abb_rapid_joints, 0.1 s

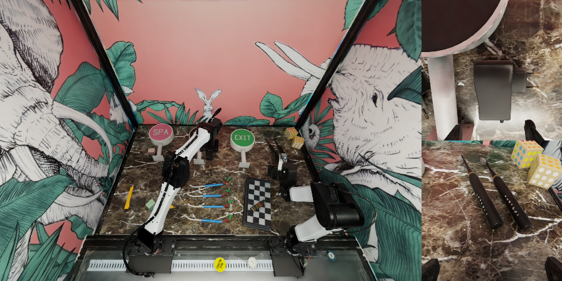R joints 2 90 22 40 13 -4, 376 -336 70, 85 -22 -47, -16 -97 18, 97. L joints -28 144 138 -72 -6 -27, 473 61 80, 22 -1 -98, -3 -100 0, 55. Camera -118 60 892, 64 -1 -77, 0 -100 1
T_ROB_R: MoveAbsJ [1.6,90.1,21.6,39.7,13.3,-3.9], vmax, fine, tool0;
T_ROB_R: g_MoveTo 97.4;
T_ROB_L: MoveAbsJ [-28.2,144.0,137.8,-72.2,-6.2,-26.9], vmax, fine, tool0;
T_ROB_L: g_MoveTo 55.1;

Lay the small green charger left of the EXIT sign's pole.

T_ROB_L: MoveAbsJ [-28.6,141.2,137.0,-72.1,-7.8,-27.0], vmax, fine, tool0;
T_ROB_L: g_MoveTo 56.1;
